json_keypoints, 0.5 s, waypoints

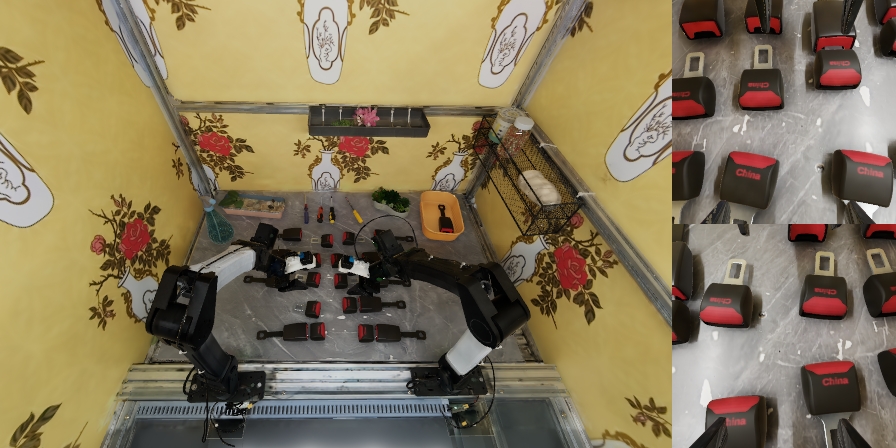R 272 -46 87, 4 69 -72, 100 -9 -3, 62. L 289 104 96, 1 -72 -70, -100 0 -1, 64. Camera -137 26 899, 63 -3 -78, -3 -100 1
{"right": {"points": [267.8, -129.5, 173.6, 231.8, -42.7, 88.6, 313.0, -49.7, 86.1]}, "left": {"points": [287.1, 190.2, 180.2, 246.3, 104.3, 95.8, 330.7, 104.6, 96.9]}}

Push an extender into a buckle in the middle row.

{"right": {"points": [301.1, -31.1, 175.2, 272.7, 57.2, 88.6, 354.4, 43.4, 87.4]}, "left": {"points": [325.8, 291.3, 170.7, 273.5, 205.6, 92.3, 358.0, 196.3, 92.2]}}
